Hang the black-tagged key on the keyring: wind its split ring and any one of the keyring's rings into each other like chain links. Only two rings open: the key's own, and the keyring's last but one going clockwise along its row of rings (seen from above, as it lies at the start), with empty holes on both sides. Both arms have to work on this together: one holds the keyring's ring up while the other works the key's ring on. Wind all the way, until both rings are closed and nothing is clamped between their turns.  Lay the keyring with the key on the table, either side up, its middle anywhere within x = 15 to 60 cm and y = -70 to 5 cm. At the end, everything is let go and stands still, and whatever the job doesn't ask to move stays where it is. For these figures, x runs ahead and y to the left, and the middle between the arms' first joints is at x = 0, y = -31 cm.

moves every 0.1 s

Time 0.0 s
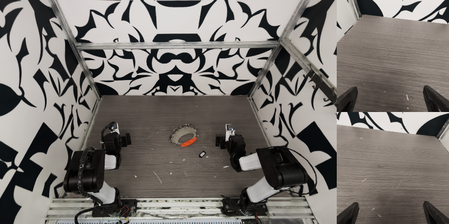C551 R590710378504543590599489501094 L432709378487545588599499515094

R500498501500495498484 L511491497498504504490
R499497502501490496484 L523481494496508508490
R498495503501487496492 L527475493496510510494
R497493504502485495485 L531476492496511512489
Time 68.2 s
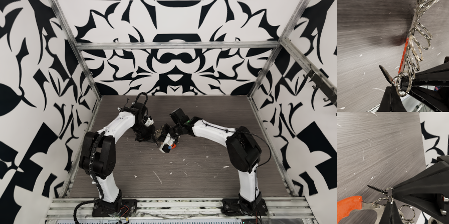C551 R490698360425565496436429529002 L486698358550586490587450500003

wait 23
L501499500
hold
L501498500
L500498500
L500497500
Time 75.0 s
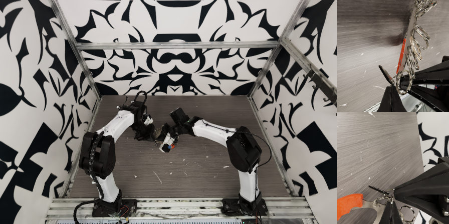C551 R489696360423564495438427528002 L485696359549586490587450500003

R502503500 L500498501
R502504500 L500498501
R502504500 L500498502
R502504499 L500498502
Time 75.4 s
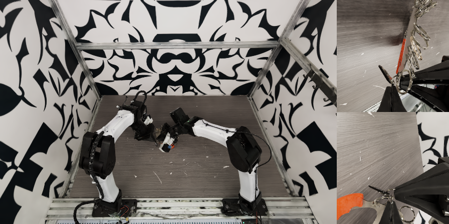C551 R489696360423564496438427528002 L485696359549586490587451500003

R502504499 L499498502
R503505499499501497500 L499498502
R503505499499501497500 L499499502
R503505498499501497500
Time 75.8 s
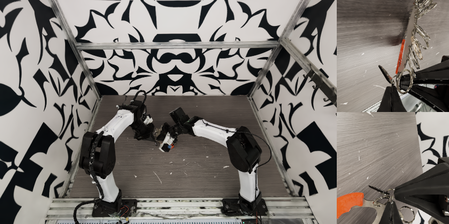C551 R489695361423563496438426527002 L485696359549586490587450500003

R503506498498501497500
R503506498498501497500
R503506498498501497500
R503506498498501497500
R503506498498501497500
R503505498499501498500
R502505498
R502504498 L500499501
R502504498 L499499501
R502504498 L499498501
R502504498 L499497501
R502504498 L499497501
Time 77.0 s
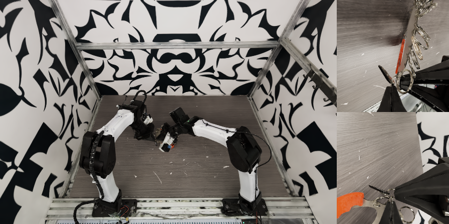C551 R489695361423564496438427527002 L485696359549586490587450499003

R502504498 L499497500
R502504498 L499498500
R502504498 L499498501
R502504498 L499498500
R502504498 L499498500
R502504498 L499498500
R502504498 L499498500
R502504498 L499498501
R502504498 L498498501
R502504498 L497498501
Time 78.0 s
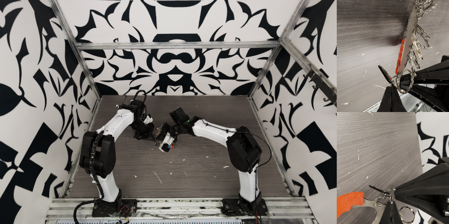C551 R489695361423563497438426527002 L485695360549586490587450499003

R502504497 L497499500
R503505497 L498500500
R503505497498500498500
R503505497498500498500
R503505497498500498500
R503505497498500498500
R503505497498500498500
R503505497498500498500
R503505497498500498500
R503505497498500498500 L498500500506495500500
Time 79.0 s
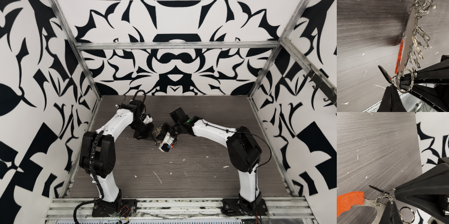C551 R489695361423563497438426527002 L484695360550586490586450499003

R503505497498500498500 L498500499513490501500
R503505497498500498500 L498500499519486501500
R503504498 L498499502522484502500
R504504501 L499498509518487502500
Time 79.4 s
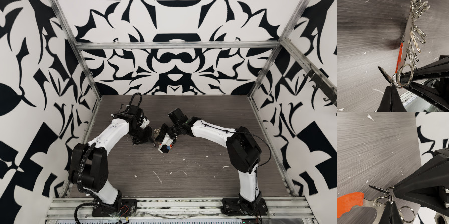C551 R487695358423563494438426526002 L483695356551586506586449502003

R506504504 L500498513513491502500
R506504505500502498500 L501499515509494502500
R506504505 L501499515509496502500
R505503505 L500499514509497502500
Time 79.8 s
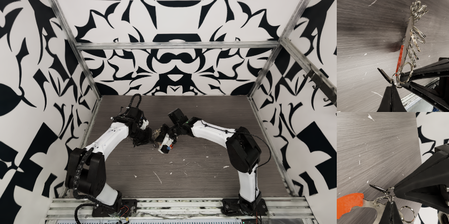C551 R488696359423564495437427527002 L483696356550586510586449505003

R505504505 L500499514509497502500
R505503504 L500498513508498502500
R505502503 L499498513507498501500
R504502503 L499498511506499501500
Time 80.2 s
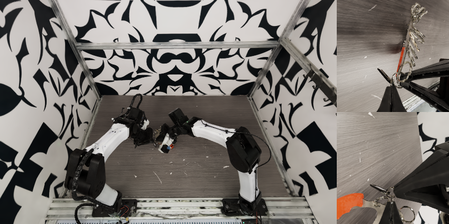C551 R488696359424564496437427527002 L484696357549586513587450504003

R503502501 L500498509505499500500
R503502500 L499497507504499500500
R502502499 L499498506
R502502498 L499498505
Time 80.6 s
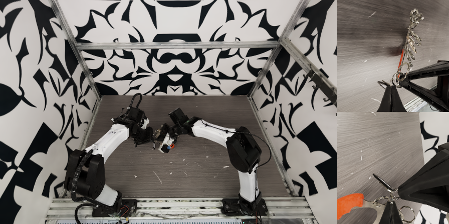C551 R489696360425566497436428527002 L484695359549586517587450502002

R501501498
R500500498
R500500498
R500500497
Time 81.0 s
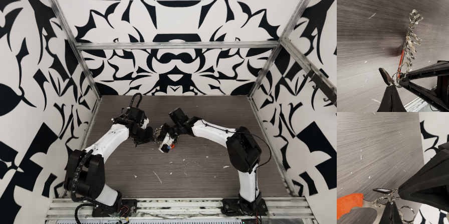C551 R489696361425566497436428527002 L484695359548586518587450502002

R500500497
R500500497
R500500497
R500500497
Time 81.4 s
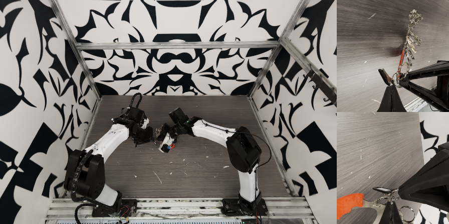C551 R489696361424565497437428528002 L484695359549586518587450502002

R500500497
R499500497
R499501498
R499501498
R499501498495503500500 L500502499502499498500
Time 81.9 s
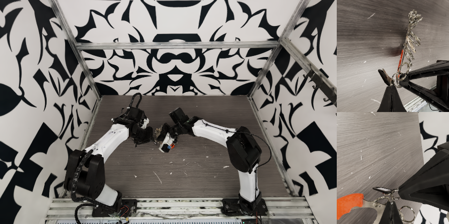C551 R489696361424565497437428528002 L484695359549585518586450502002

R499501498490507500500 L501503499505498496500
R500501499484512500500 L502504499509495495500
R499500500481516500500 L502504499512493494500
R499500501481518499500 L502503500515491493500
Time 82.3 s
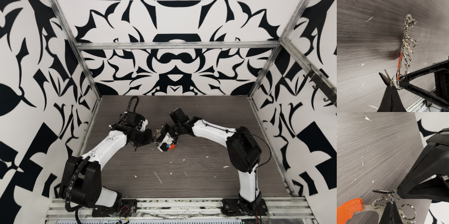C551 R490697359424565494439432540002 L484696358553581525584445501002

R498499503481518499500 L502503502516489492500
R498498505482518499500 L502502503517488491500
R498497506483518500500 L501502505518487491500
R497496507484518500500 L501501507518485492500
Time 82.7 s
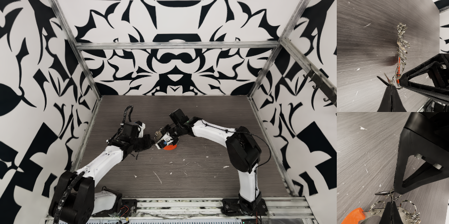C551 R490698358425566492445446564002 L485697356558569545577436499002

R496495507485518500500 L501499509519484494500
R495494508486518501500 L500497511519483496500
R495492509487518501500 L498496512519482497500
R494491511487518501500 L497495512518480500500
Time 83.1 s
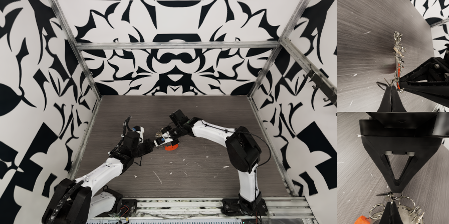C551 R491700357426567491455461580002 L486699356554558561574433498002

R494489511488518502500 L496493512518478501500
R493489511488517502500 L494492513518476503500
R492488511488517503500 L493491513519475503500
R492487511488517503500 L492491512518474503500
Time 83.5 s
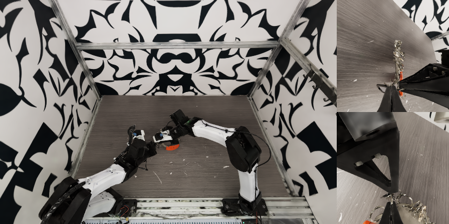C551 R492700357427568492467476591002 L487700356541551576577437501002

R492487511488517503500 L492491513518473503500
R491487511491515503500 L491491512519472501500
R490487510494512504500 L489490510520471500500
R489486508496510504500 L488489508521470498500
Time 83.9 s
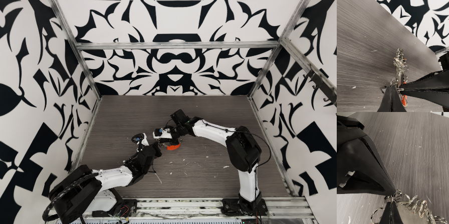C551 R493701359428569493480488597002 L488700357523542588580440507002

R488486507496508505500 L487488507521470498500
R487485506497507506500 L486488506522470497500
R487484504496506506500 L486487504522470496500
R486484503498504506500 L486486503518476496500
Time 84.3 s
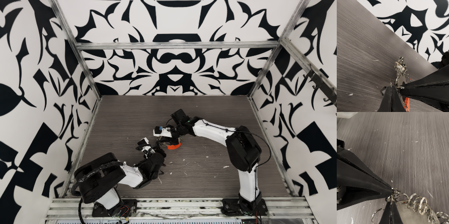C551 R494701360428570495488494599002 L489701358505527596579440512002

R486483501500502507500 L486485502513482496500
R486483501502500507500 L486485502509487496500
R487485500502500506500 L488487501507489497500
R489486500502500505500 L490490501506491498500
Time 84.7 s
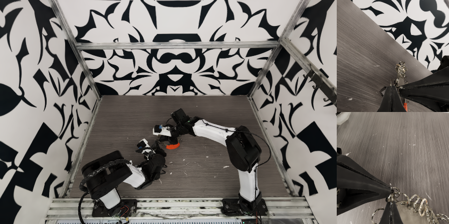C551 R492700361426568496489494599002 L488700359500522598577438514002

R490488500502500504500 L492491501505492498500
R491489499501500503500 L493492500504493498500
R493491499 L495493500503494499500
R496493499 L497495500502496499500
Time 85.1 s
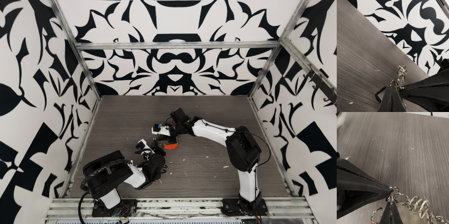C551 R490698361425566496489493599002 L486698359494518598575436517002

R498496498 L499498500
R500498498
R501499498
R501499499 L502501500
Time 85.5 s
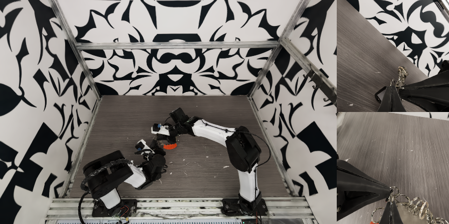C551 R490697361424565497490493599002 L485697359492517598575436517002

R501499499 L502501500
L502502500
L502503500
L502504499
L502505499
L501504499
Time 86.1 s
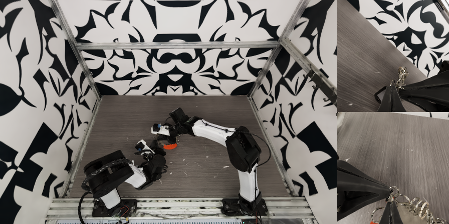C551 R490697361424565497490493599002 L485697359492517598574435517002

L501504500
L501504500
L501504500
L501504499
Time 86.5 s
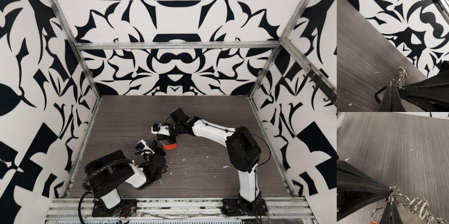C551 R490697361424565497490493599002 L485697359492516598574435517002

R500498499 L501504499
L501504499
L501504499
L500504499
L500505498
R499498499 L500505498
R499498499 L500505497
R499498499 L500504497
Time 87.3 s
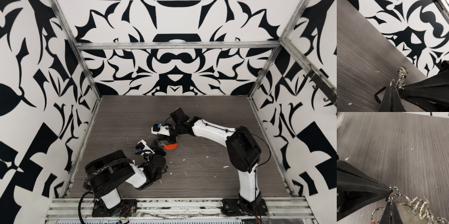C551 R490698361425566497490494599002 L486698359492516598574434517002

R499498499 L499504498499501501504
R498497499 L499504498
R499497499 L499504498
R499498499 L499504498
R499498499 L499503498
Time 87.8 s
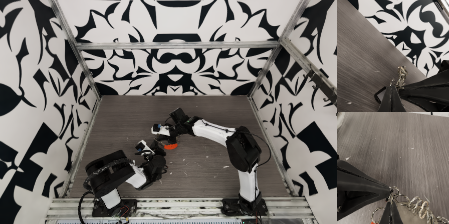C551 R490698361425566497490494599002 L486698359493516598574434517002

R499498499 L498503498
R499498499 L498503499
R498498500 L498503499
R498497500 L498502499
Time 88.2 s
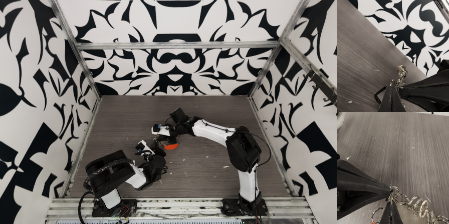C551 R491698360425567496490495599002 L486698358494517598574434516002

R498497501 L498502500
R498497500 L498502500
R498497500 L498502500
R498497501 L498502500
R498497501 L498501500
R498497501 L498502500
R498497501 L498501500
R498497501 L498501499
R498497501 L498501500
R498497501 L498501500
R498497501 L498501499
R498497501 L498501500
R499498501 L498501500
R499498501 L498501500
R499498501 L499501500
R499498501
R499499501
R499498501 L499501499
R499499501 L499501498
R500499501 L499502498500500501514
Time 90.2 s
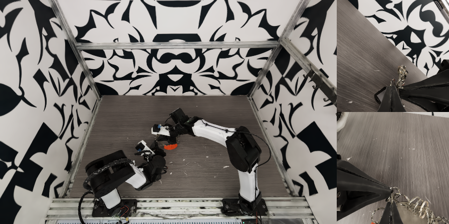C551 R490698360425566496489494599002 L486698358493517598574434516004

L499502498500500501513
L501501494500500501509
R501500504 L503499490
R501500504504500500500 L504496490499507499500
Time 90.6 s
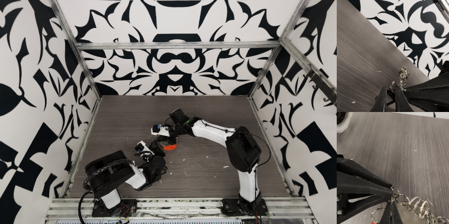C551 R489697359424565494487495599002 L485698357491516598574435517014

R502500505506498500500 L504494491497513497500
R503501508510496500500 L505495494493519497500
R504501509513494500500 L508500496489524498500
R504501510515493500500 L509506497485527500500
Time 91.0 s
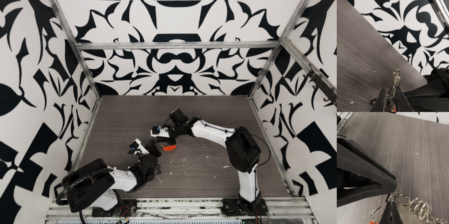C551 R489697358424565492481489598002 L482692357503519598571430511014

R505501510516492500500 L512512495483530502500
R505501510516492500500 L515517493481531504500
R505501510516492500500 L517520491480533506500
R505501510516492500500 L519519490479533506500
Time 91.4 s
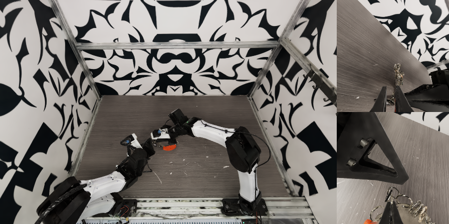C551 R489697358424564492471477593002 L479693358521533592572432508014

R505501510516492500500 L521512491480534505500
R505501510517492500500 L523504491482534503500
R505501510517492500500 L523501491483534503500
R505501510517492500500 L522501489483533503500
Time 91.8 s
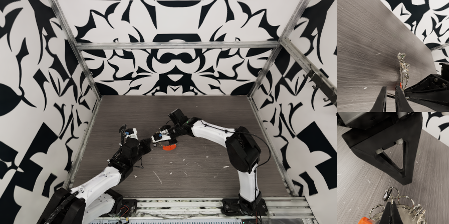C551 R489697358424564492462466586002 L478695359538550578576435504014

R505501510516492499500 L521499489483533503500
R505501510516492500500 L520500490482532504500
R505501511516492500500 L519501489481531504500
R504501511517492500500 L519501488481530505500
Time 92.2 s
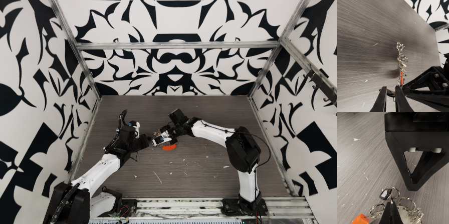C551 R489697358424564492454455576002 L479694360550564559580440498014

R504501511517492500500 L517500487481529505500
R505501511517492500500 L515500487481527505500
R504501511517493500500 L513500487480526505500
R504501511516493500500 L513501487479525505500
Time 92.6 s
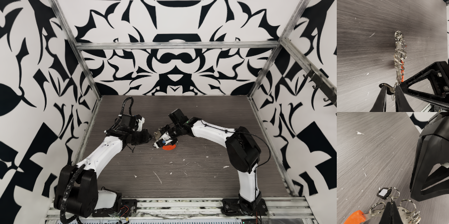C551 R489697358424564492447445564002 L481693362553577536584446492014

R505501511516493500500 L512501486478523505500
R504501511517492500500 L512501485477522505500
R504501511517492500500 L511501484476520506500
R504501511517492500500 L510501484474519506500
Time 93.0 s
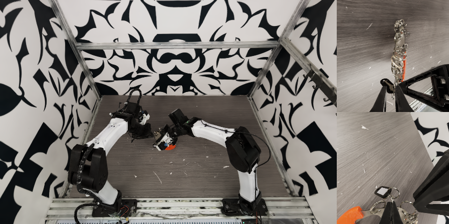C551 R489697358424564492441437551002 L482693364549586512587452487014

R505501511517492500500 L510501483473517507500
R504501511518492500500 L509504481472515506500
R504501511519491500500 L509506479471513506500
R504501511515494499500 L507506477477510503500
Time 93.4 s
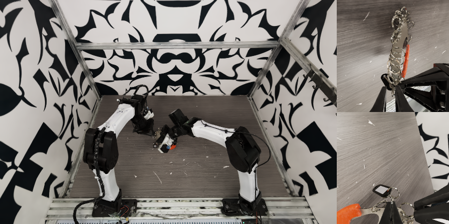C551 R489697357424565491437431536002 L483693366543590489589456486014

R504500511511497499500 L506505477483507501500
R504500512508500499500 L506503477488505500500
R503499512506502499500 L507501482491504499500
R503499512505503499500 L508501487492503499500
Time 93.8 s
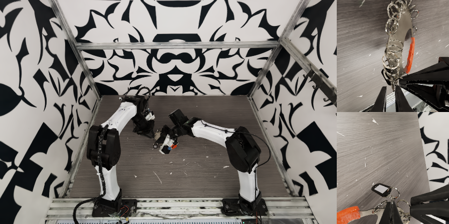C551 R489698357424565491436429530002 L483694362541589481589457487014

R503499512504503499500 L507501491494502499500
R503499512504503499500 L505500495496501498500
R503499512504503499500 L504498497498500498500
R502499510503503499500 L503498499
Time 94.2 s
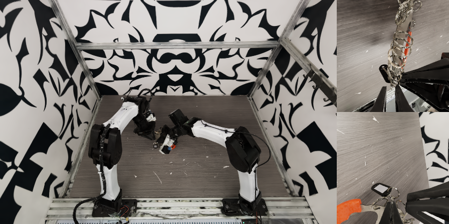C551 R489698358425565492436429529002 L484695360540589476589456487014

R501498507503502500500 L503498500
R501498506 L502499501
R501498504
R501498502
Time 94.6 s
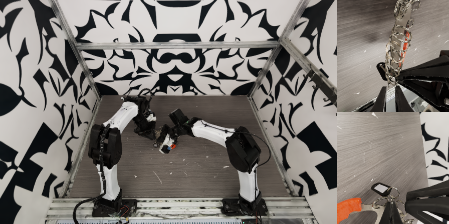C551 R489698359425566495436429528002 L485694360541588476588455487014

R501499501
hold
hold
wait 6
L499503498500499496500
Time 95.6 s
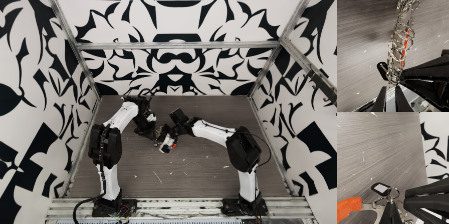C551 R489697360425565496436428528002 L485694360542588476588455487014

L499505495499498493500
L498506493498498491500
L499504494499499493500
L500501497502500495500
